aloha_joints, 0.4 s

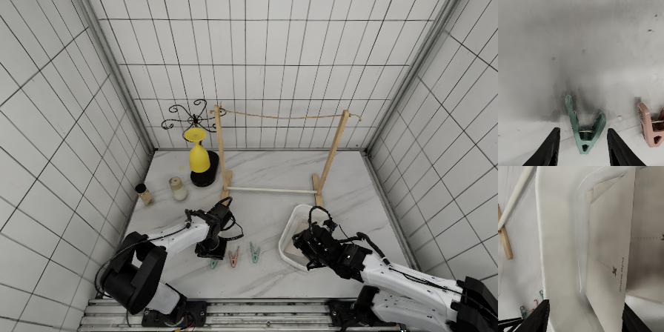R joints 49 60 28 -21 14 82, 207 -125 80, 55 29 -78, -43 -70 -57, 61. L joints -30 85 44 -51 1 -23, 183 193 27, -5 -1 -100, -14 -99 1, 44. Camera -117 67 896, 64 0 -76, 0 -100 0
[-0.531, 1.489, 0.773, -0.895, 0.020, -0.396, 0.48, 0.858, 1.050, 0.490, -0.373, 0.237, 1.435, 0.66]

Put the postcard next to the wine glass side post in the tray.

[-0.522, 1.405, 0.932, -1.135, 0.016, -0.381, 0.48, 0.673, 0.997, 0.481, -0.387, 0.124, 1.284, 0.67]
